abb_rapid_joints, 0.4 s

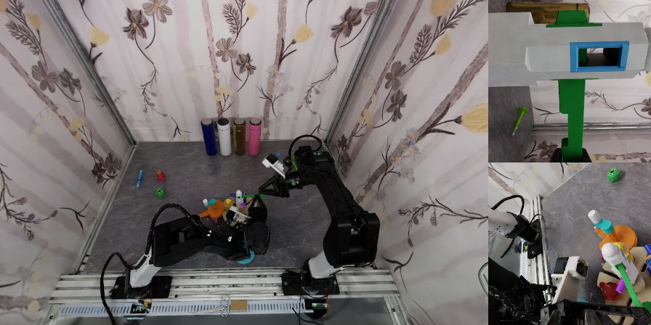R joints 4 88 78 -80 -65 -53, 249 -132 257, -6 90 -42, 82 -19 -54, 17. L joints -75 126 68 60 -75 -89, 271 -120 161, 100 -4 2, -2 2 100, 11. Camera -141 -59 877, 64 -1 -77, -2 -100 0
T_ROB_R: MoveAbsJ [3.7,87.5,78.0,-80.0,-64.8,-53.1], vmax, fine, tool0;
T_ROB_R: g_MoveTo 16.8;
T_ROB_L: MoveAbsJ [-75.1,125.6,68.4,59.5,-75.0,-88.8], vmax, fine, tool0;
T_ROB_L: g_MoveTo 11.1;

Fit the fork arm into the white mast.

T_ROB_L: MoveAbsJ [-74.2,123.3,65.1,58.9,-75.8,-90.8], vmax, fine, tool0;
T_ROB_L: g_MoveTo 0.0;
